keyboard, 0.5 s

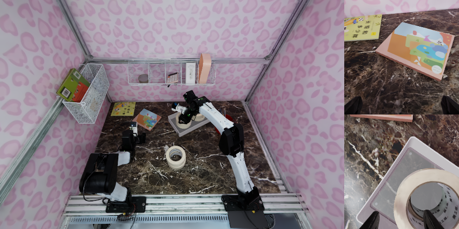R 60 768 577, -41 89 19, 44 1 90, 51. L -236 805 501, 0 46 89, 100 6 -3, 92. Camera 879, 0 78 63, 100 1 0

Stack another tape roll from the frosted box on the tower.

R> a4 f36 w7 i1 j1 x8
